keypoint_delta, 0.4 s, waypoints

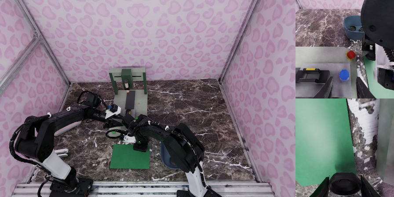R -56 858 354, 2 100 2, 22 -2 98, 47. L -167 768 457, 88 47 -3, -2 -1 -100, 39. Camera 898, -3 78 62, 100 3 0

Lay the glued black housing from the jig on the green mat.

R502513493511498502505502481 L500500500500501496500501505
